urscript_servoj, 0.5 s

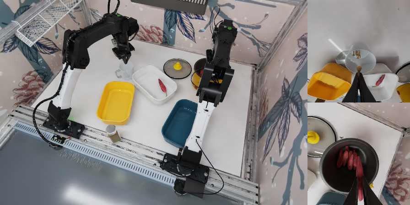R joints 0 130 131 -72 3 -18, 510 -313 164, 32 -5 -95, 28 -95 14, 11. L joints -21 132 127 -85 0 -72, 419 151 117, -2 0 -100, 79 -62 -1, 4. Camera -252 -246 842, 53 18 -83, 33 -94 0
servoj([0.0026, 2.2622, 2.2828, -1.2637, 0.0574, -0.3147]) # right
rq_move(225) # right
servoj([-0.3580, 2.3125, 2.2206, -1.4894, 0.0077, -1.2520]) # left
rq_move(245) # left

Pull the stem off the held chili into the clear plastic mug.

servoj([0.0017, 2.2518, 2.0070, -0.9965, 0.0561, -0.3158]) # right
rq_move(230) # right
servoj([-0.3535, 2.3244, 1.9652, -1.2306, 0.0101, -1.2483]) # left
rq_move(250) # left
